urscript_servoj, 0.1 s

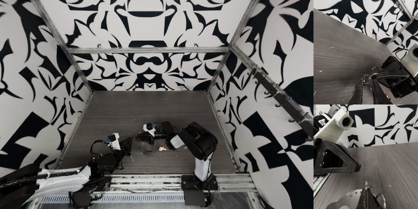R joints 37 111 35 68 -54 -1, 239 44 119, -2 100 -8, 100 2 -10, 2. L joints -63 60 4 46 -39 -42, 212 98 135, 89 -44 -16, -28 -78 57, 17. Camera -54 -53 802, 63 -1 -78, -1 -100 1
servoj([0.6526, 1.9317, 0.6022, 1.1913, -0.9466, -0.0105]) # right
rq_move(250) # right
servoj([-1.1008, 1.0537, 0.0774, 0.8069, -0.6767, -0.7290]) # left
rq_move(210) # left

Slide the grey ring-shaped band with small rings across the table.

servoj([0.6535, 1.9391, 0.6020, 1.1802, -0.9439, -0.0045]) # right
rq_move(255) # right
servoj([-1.0970, 1.0476, 0.0833, 0.7984, -0.6748, -0.7298]) # left
rq_move(208) # left
